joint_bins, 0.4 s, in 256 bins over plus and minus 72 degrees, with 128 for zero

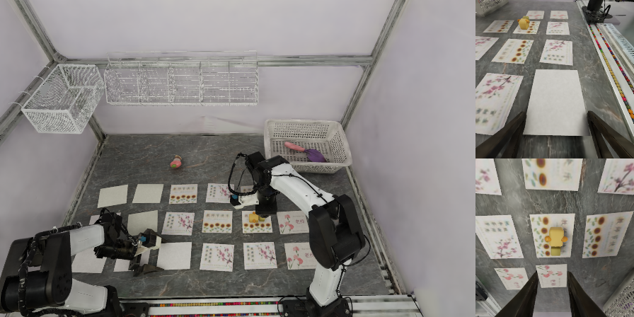R joints 25 104 81 -68 1 -64, 299 -162 91, 0 -1 -100, 100 0 0, 40. L joints 8 85 26 -39 55 99, 169 187 35, 3 -83 -56, -100 -4 2, 88. Camera -109 -56 883, 63 -2 -78, -2 -100 1

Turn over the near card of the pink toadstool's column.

128 128 128 128 128 128 113 124 116 134 114 130 74 237
